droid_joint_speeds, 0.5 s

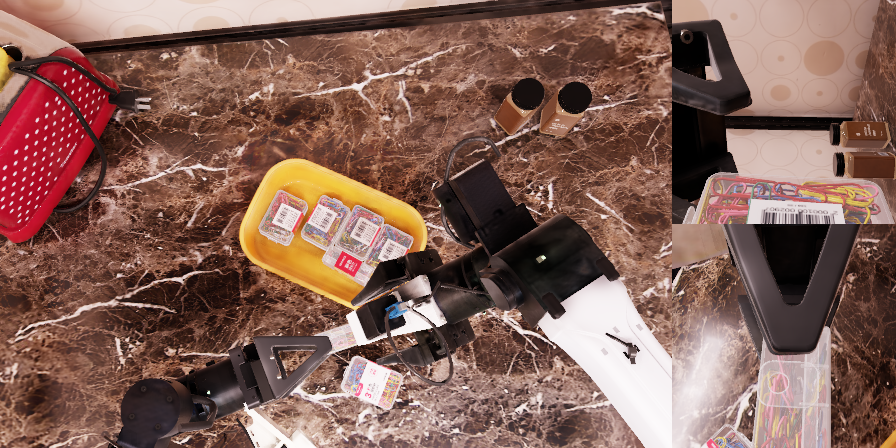R joints 31 103 93 -69 -50 -75, 273 -27 230, -23 75 -62, 96 27 -2, 60. L joints -27 86 22 62 48 91, 257 37 199, 26 -96 -1, -2 1 -100, 68. Camera 232 16 951, 22 -2 -98, -11 -99 -1

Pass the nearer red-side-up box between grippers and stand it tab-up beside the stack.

[0.08, 0.00, -0.10, 0.20, 0.02, 0.13, 0.32, 0.00, 0.00, 0.00, 0.00, 0.00, 0.00, 0.35]
